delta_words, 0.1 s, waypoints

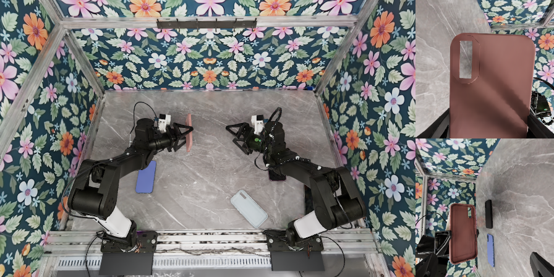R 94 799 492, -79 31 53, 35 94 -3, 95. L -85 806 499, 86 27 44, 28 -96 4, 75. Camera 970, -1 86 51, 100 1 0

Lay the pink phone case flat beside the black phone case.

R right 37 down 27 near 22 tipnear 4 ccw 2 tipright 13 open 1 L left 26 down 22 away 16 tipnear 1 ccw 5 tipleft 15 close 18
